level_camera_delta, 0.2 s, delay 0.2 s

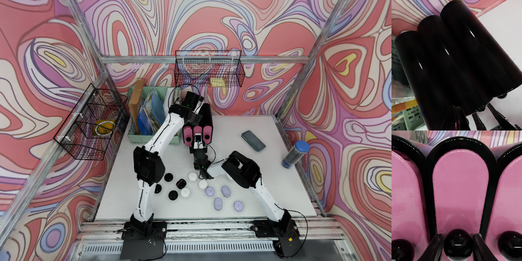R 9 778 592, -3 -1 100, 100 -1 3, 30. L -12 639 625, 18 77 62, 87 18 -47, 0. Camera 881, 0 77 64, 100 0 0

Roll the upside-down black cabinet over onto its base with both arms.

R500499505499499497470 L490493485500496502500
